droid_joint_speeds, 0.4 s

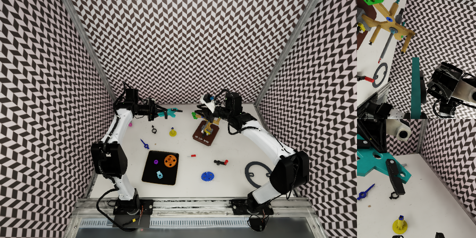R joints 20 91 79 -9 -42 -25, 399 -37 315, 44 86 -27, 90 -40 18, 27. L joints -1 102 96 -45 68 -53, 408 140 298, 20 -94 -29, 27 -23 94, 8. Camera -120 56 881, 63 1 -78, 0 -100 -2

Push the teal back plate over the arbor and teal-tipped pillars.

[0.01, 0.11, -0.24, 0.81, -0.22, -0.25, 0.72, 0.00, 0.00, 0.00, -0.01, 0.00, 0.00, 1.00]
